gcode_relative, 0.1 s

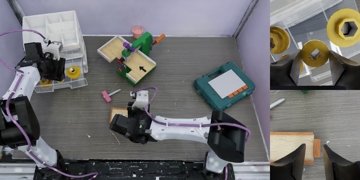R 227 -20 116, 86 -7 -50, -7 -100 2, 32. L 411 345 122, 60 -15 -79, -25 -97 -1, 50. Camera -153 4 980, 49 -1 -87, -1 -100 0

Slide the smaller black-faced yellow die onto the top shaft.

T1 G91 G1 X0.0 Y0.0 Z0.0 A0.0 B0.0 C0.0 S31.4
T2 G91 G1 X-0.2 Y0.1 Z8.0 A0.0 B0.2 C0.1 S37.3
